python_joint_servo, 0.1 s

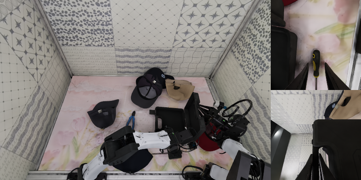R joints -26 68 20 50 -69 91, 307 -282 221, 74 68 1, 0 1 -100, 18. L joints -73 127 95 -40 4 14, 132 -168 21, 1 -32 -95, -100 -4 0, 42. Camera -109 69 884, 63 -1 -78, 0 -100 1
right.servo_j([-0.459, 1.191, 0.349, 0.868, -1.211, 1.594])
right.gripper.move(0.018)
left.servo_j([-1.269, 2.211, 1.651, -0.699, 0.069, 0.248])
left.gripper.move(0.042)

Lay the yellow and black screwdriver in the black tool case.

right.gripper.move(0.003)
left.servo_j([-1.269, 2.234, 1.626, -0.655, 0.075, 0.262])
